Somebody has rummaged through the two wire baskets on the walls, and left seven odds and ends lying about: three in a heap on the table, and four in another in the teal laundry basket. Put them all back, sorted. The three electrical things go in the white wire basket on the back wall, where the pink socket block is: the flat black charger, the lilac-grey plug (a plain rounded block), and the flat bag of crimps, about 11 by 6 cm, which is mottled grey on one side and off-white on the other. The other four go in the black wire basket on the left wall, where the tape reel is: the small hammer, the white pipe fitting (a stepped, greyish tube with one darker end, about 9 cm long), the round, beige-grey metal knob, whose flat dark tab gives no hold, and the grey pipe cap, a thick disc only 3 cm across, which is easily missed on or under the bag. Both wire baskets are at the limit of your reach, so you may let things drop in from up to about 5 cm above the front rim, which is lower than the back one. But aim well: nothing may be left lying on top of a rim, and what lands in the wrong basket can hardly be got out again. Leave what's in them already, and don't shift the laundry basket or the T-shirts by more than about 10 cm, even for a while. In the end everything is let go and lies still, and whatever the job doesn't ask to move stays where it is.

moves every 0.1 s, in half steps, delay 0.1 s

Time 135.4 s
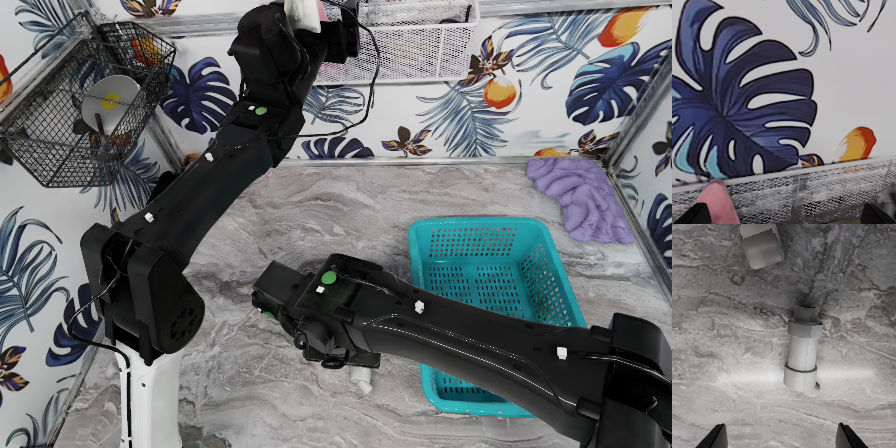C551 R495644303502598520599500490058 L494555405532474591595501467078

R573430506485490498500 L487526435476480503500
R583438519488490502500 L493530433472482504500
R589456519488490503500 L492538440470484503500
R593476518488488502500 L492552446467486501500
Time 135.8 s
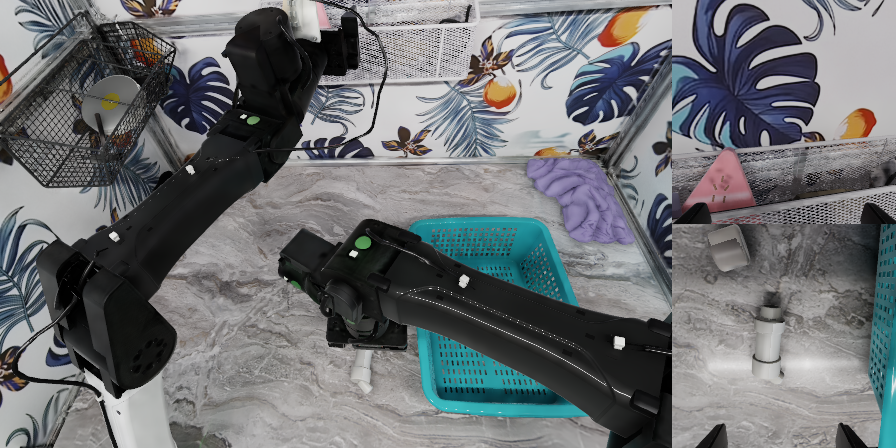C551 R507636307502599515600499492058 L493557395526485595596500474078

R569490507490490501500 L494554466471490500500
R563496508490488501500 L497562468469490501500
R568498511490488503500 L497566463466490500500
R582496517490488503500 L498572451463490501500
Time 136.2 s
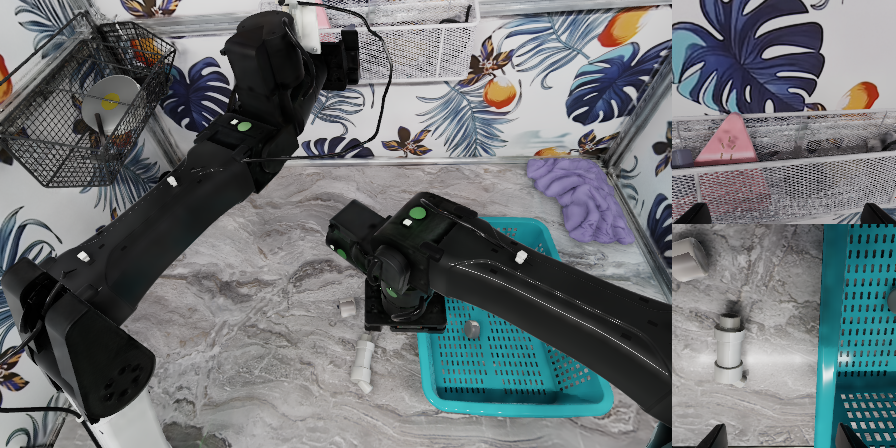C551 R518636309503600509600498496058 L492564390522499597597498478078

R563492517495492504500 L498552459473492500500
R559492516495488506500 L496548457473490500500
R563496515495486504500 L495554456470490498500
R578500518493486504500 L495568447465490500500
